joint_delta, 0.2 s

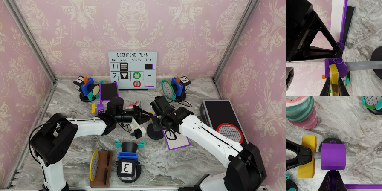R joints 36 81 64 -46 13 20, 295 -135 158, 48 8 -87, 23 -97 4, 10. L joints -36 109 58 35 46 94, 322 -85 165, 11 -97 -20, -14 18 -97, 12. Camera -127 -39 879, 63 -1 -77, -1 -100 1

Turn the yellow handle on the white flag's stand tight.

R500500500500501500490 L499501500501497637496
